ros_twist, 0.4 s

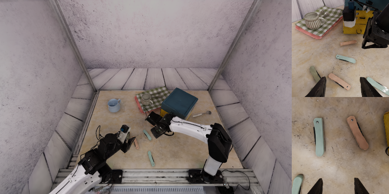R 250 -22 110, 27 8 -96, 56 -82 9, 47. L 181 152 197, 68 -57 -46, -62 -78 4, 48. Camera -129 57 903, 66 0 -75, 0 -100 0

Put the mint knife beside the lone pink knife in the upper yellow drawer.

right_twist: {linear: {x: 0.021, y: 0.065, z: -0.067}, angular: {x: 0.02, y: 0.07, z: 0.00}}
right_gripper: {position: 0.047}
left_twist: {linear: {x: 0.000, y: 0.000, z: 0.000}, angular: {x: 0.00, y: 0.00, z: 0.00}}
left_gripper: {position: 0.049}
